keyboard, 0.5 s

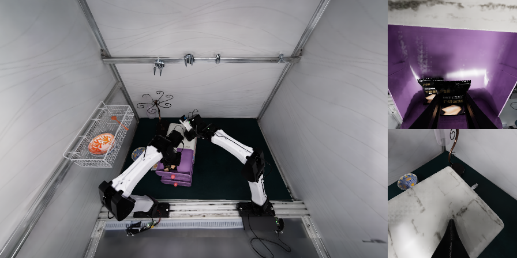R -49 663 514, -53 68 50, 69 0 72, 0. L -112 691 319, 7 99 13, 99 -6 -10, 36. Camera 903, 0 77 64, 100 0 0

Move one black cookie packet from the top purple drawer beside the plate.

R> a1 s1 L> a108 r48 w34 i6 q2 j8 x4
